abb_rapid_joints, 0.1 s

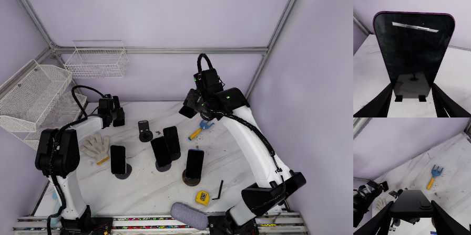R joints 24 94 112 -63 11 44, 393 -154 338, 70 12 -71, -25 -89 -39, 71. L joints -4 119 83 -7 -12 -10, 557 296 92, 74 15 -66, 20 -98 0, 71. Camera -57 -62 795, 64 -1 -77, -1 -100 1
T_ROB_R: MoveAbsJ [24.1,94.1,112.5,-63.4,10.5,44.3], vmax, fine, tool0;
T_ROB_R: g_MoveTo 71.4;
T_ROB_L: MoveAbsJ [-4.1,118.7,82.8,-6.8,-12.3,-10.1], vmax, fine, tool0;
T_ROB_L: g_MoveTo 71.1;

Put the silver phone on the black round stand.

T_ROB_R: g_MoveTo 57.2;
T_ROB_L: MoveAbsJ [-4.0,119.0,84.8,-10.0,-12.2,-10.2], vmax, fine, tool0;
T_ROB_L: g_MoveTo 57.7;
